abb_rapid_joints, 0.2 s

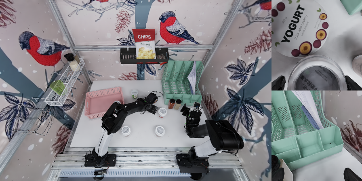R joints -1 88 11 65 23 9, 348 -372 118, 90 -38 -21, -41 -91 -9, 85. L joints -45 122 89 -25 -7 -10, 382 -54 61, 45 -27 -85, -55 -84 -2, 85. Camera -123 64 878, 65 1 -76, 0 -100 -1
T_ROB_R: MoveAbsJ [-1.3,88.4,11.3,65.1,22.8,9.1], vmax, fine, tool0;
T_ROB_R: g_MoveTo 85.2;
T_ROB_L: MoveAbsJ [-45.1,122.3,88.9,-25.1,-6.9,-10.1], vmax, fine, tool0;
T_ROB_L: g_MoveTo 84.7;

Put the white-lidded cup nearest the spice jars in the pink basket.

T_ROB_L: MoveAbsJ [-44.7,122.5,89.9,-24.5,-6.1,-10.1], vmax, fine, tool0;
T_ROB_L: g_MoveTo 79.6;
